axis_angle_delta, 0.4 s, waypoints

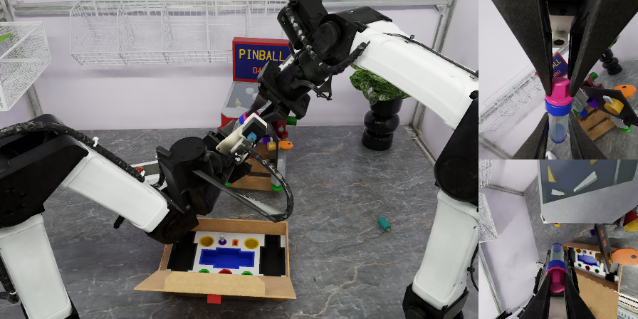R 311 -34 300, 29 60 -75, -18 -73 -66, 19. L 323 0 257, 92 -37 15, -20 -73 -65, 24. Camera -357 22 678, 81 -3 -58, -4 -100 0

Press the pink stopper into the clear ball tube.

right position: -0.8 -1.9 2.4; rotation: 0.66 -0.44 -0.61 0.6; gripper: 0.9
left position: -0.1 0.0 -0.2; rotation: 0.59 0.44 0.68 0.8; gripper: 1.3
